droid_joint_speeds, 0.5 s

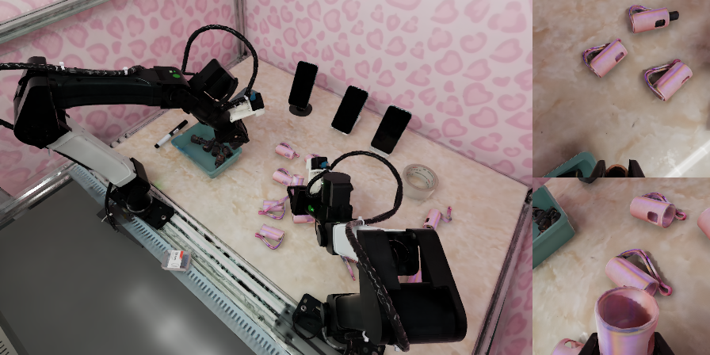R joints 34 78 19 27 -22 12, 244 -62 66, 43 76 -49, 68 -63 -37, 31. L joints -31 71 52 -36 7 11, 271 125 144, 43 -39 -82, -69 -73 -1, 13. Camera -169 -224 733, 49 31 -81, 53 -84 0

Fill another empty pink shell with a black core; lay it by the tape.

[0.02, 0.24, 0.00, 0.32, 0.06, 0.10, 1.00, -0.08, 0.05, -0.13, 0.54, 0.09, -0.69, 1.00]
